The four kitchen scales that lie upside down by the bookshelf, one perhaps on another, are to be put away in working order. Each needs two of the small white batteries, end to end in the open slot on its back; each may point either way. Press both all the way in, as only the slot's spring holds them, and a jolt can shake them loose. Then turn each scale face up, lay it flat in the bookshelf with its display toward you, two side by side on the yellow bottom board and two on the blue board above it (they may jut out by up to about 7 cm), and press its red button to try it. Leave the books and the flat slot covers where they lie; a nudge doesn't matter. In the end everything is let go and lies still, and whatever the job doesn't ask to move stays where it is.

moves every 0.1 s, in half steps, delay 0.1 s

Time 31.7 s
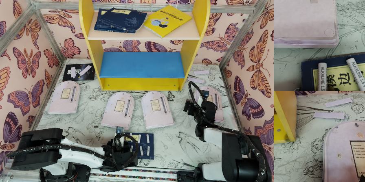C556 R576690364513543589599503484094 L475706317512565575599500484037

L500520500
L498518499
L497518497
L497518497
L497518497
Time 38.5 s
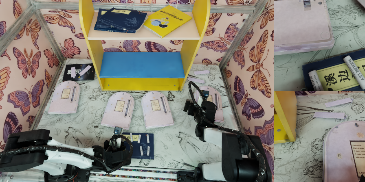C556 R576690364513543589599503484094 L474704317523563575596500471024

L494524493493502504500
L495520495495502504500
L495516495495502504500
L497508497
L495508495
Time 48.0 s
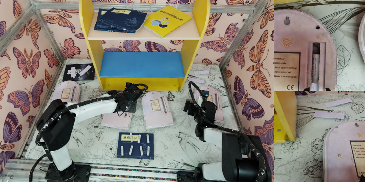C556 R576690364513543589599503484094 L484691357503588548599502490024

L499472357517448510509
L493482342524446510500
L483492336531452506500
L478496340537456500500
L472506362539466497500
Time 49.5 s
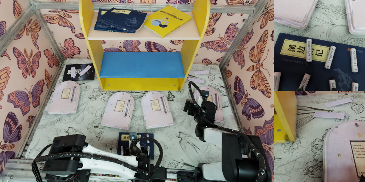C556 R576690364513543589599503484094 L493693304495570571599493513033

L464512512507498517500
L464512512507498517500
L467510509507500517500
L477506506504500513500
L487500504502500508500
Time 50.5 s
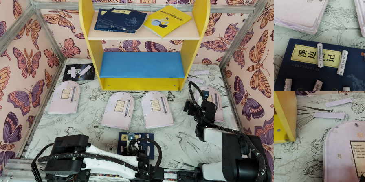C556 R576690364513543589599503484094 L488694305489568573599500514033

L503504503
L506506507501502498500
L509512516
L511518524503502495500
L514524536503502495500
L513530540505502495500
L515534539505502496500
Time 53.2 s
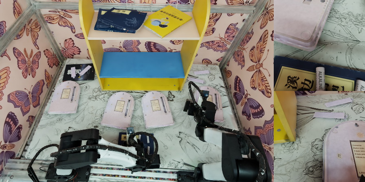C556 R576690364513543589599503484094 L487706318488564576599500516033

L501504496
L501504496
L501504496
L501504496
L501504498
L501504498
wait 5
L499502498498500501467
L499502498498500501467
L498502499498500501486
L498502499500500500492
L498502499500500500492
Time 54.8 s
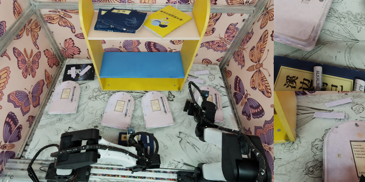C556 R576690364513543589599503484094 L487706317488564576599500515009

L498502499500500500492
hold
L496502499
L496500499
L493498498499498502492
L491486496
L491476496499498504492
L495460495497502505492
L498442494498504507492
L508422506493510506492
L518402520493518506492
L518388555490528509492
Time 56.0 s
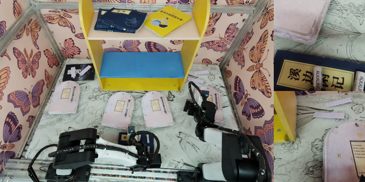C556 R576690364513543589599503484094 L488704315488572569599505512009

L510382587487536512492
L490398619479542512492
L481414634472548510492
L479434635469546500492
L482448628472544489492
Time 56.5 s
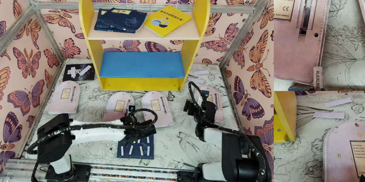C556 R576690364513543589599503484094 L483694335493587549599510495009

L491462600481536483492
L495470580490528480492
L503472555504518484492
L506476542512508490492
L503480532516502498492
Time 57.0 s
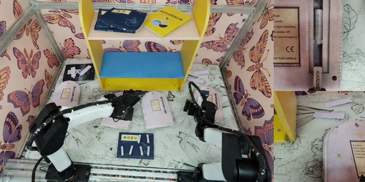C556 R576690364513543589599503484094 L480696347508594532598498482009

L495484526517498501492
L491484525516498504492
L488480524518496505492
L491478525518496505492
L489478526518496505492
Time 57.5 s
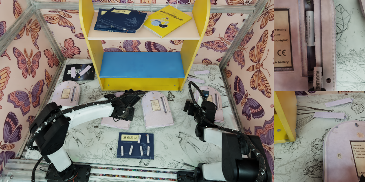C556 R576690364513543589599503484094 L481697347509594532598497480009

L489478526518496505492
L489478526518496505492
L488478524516496506492
L489478522516496504492
L490480517513496503492
L494482514509496502492
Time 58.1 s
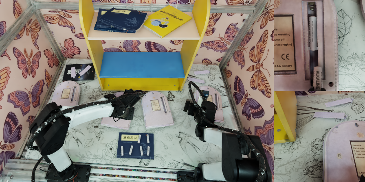C556 R576690364513543589599503484094 L480696349507593536598500481009

L496484507506498500492
L497486505
L499488502
L500494500
hold
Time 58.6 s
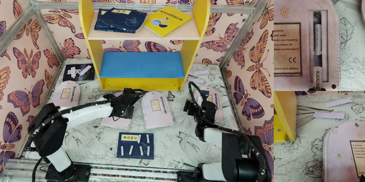C556 R576690364513543589599503484094 L480694350507592539598500481009

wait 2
L502502499
L502504501
L502510501499498498492
L504516501
L502524501
L502532501
L498534501
L498534501496498501492
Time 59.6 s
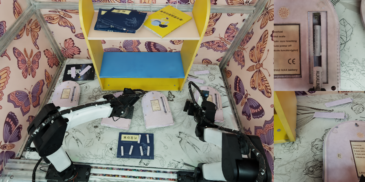C556 R576690364513543589599503484094 L480695350508591540598500482009

L499528504
L499528504
L502528508
L505526511
L508522512
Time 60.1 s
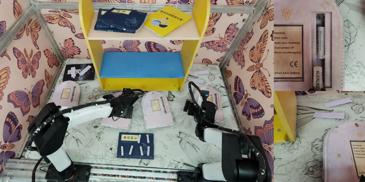C556 R576690364513543589599503484094 L479697351507592540599500483009

L513518515
L514514515
L514514513
L513514509
L512514507
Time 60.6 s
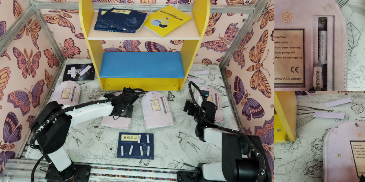C556 R576690364513543589599503484094 L479697353506592540599501483009

L512514505
L512514505
L512514505
L511514503
L506512500
L501512496
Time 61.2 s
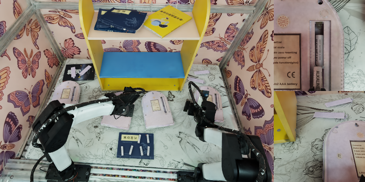C556 R576690364513543589599503484094 L480698355507591540599500483009

L500510494
L498510492
L498510492
L498510492
L498510492
L498510492
L498510492
L498510492
L495508491
L495504491495500504492
L495498491495500504492
L495492489495500504492
L495486491
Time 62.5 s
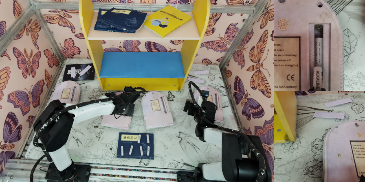C556 R576690364513543589599503484094 L480698355507591540599500483009

L495480491
L496478493
L497476497500500500492
L498476501
L500472506506500498492
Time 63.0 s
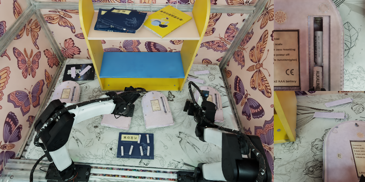C556 R576690364513543589599503484094 L480698353506593535598501482009

L502470508508498498492
L503470510510498497492
L503470510510498497492
L501470512510498497492
L501470512510498497492
L501472512510498497492
L499474511508498498492
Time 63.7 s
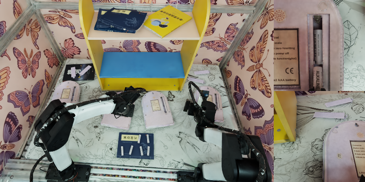C556 R576690364513543589599503484094 L480697353506593536598501482009

L498478507506498498492
L499486504
L499494502
hold
hold
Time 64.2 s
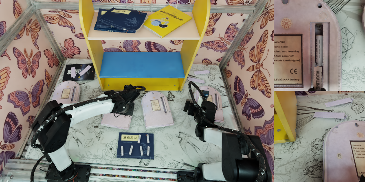C556 R576690364513543589599503484094 L480694354506592539598500483009

hold
L501488502510498499492
L501474504519498501492
L499466496521498500492
L500466484520500497492
L494488472508500498492
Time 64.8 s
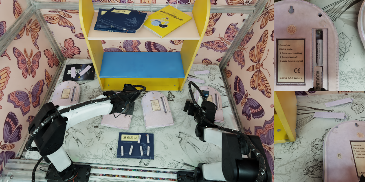C556 R576690364513543589599503484094 L481688354507588547598501482009

L491504467498500499492
L493524475486500502492
L492538477476500505492
L493540483476500505492
L502536491480500503492
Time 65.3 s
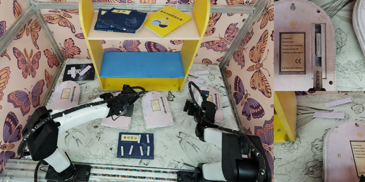C556 R576690364513543589599503484094 L480687350508589544598501482009

L501530498486498502492
L501526498490500501492
L503524495490500501492
L503524495492500500492
L503524495492500500492
L503524495492500500492
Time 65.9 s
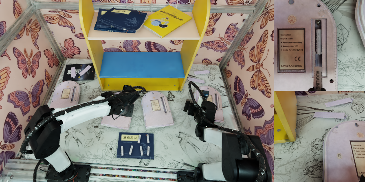C556 R576690364513543589599503484094 L480688350507591542598501482009

L501522496492500500492
L501516498
L501508498
hold
hold
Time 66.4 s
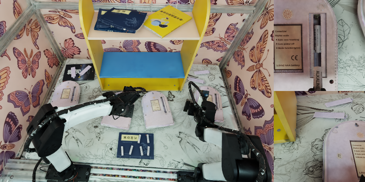C556 R576690364513543589599503484094 L480691350507592539598500482009

hold
L501502502
L503504503
L503510503502500499492
L505516505
L504524505503498497492
L501534502
L495540497
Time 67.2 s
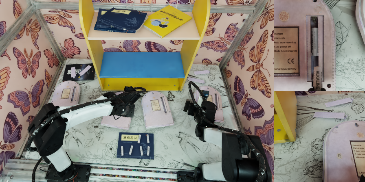C556 R576690364513543589599503484094 L481693351508592539598499482009

L495536497
L494528500501500502492
L494522502
L493516504
L490514507
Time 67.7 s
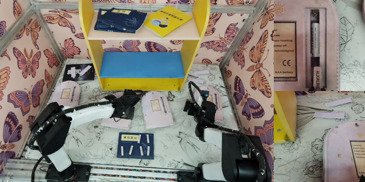C556 R576690364513543589599503484094 L481697351508592539599499483009

L490514509
L493514510
L497510511
L501506512
L501502512
